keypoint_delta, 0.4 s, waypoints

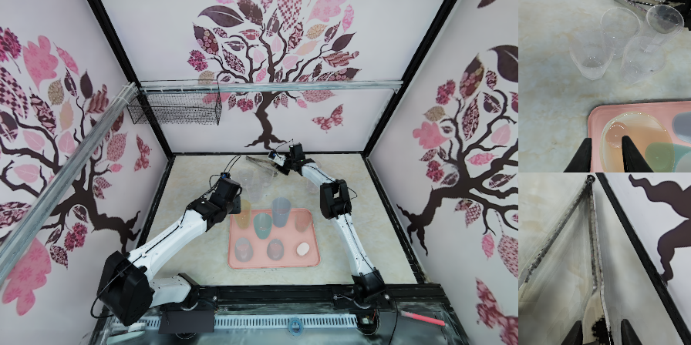R 86 868 784, -56 61 56, 39 -40 83, 32. L -121 711 448, 7 75 66, 100 -8 -2, 26. Camera 896, -1 77 64, 100 1 0

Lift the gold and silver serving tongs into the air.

R499500501501496504493504491 L499505500504503496495503496
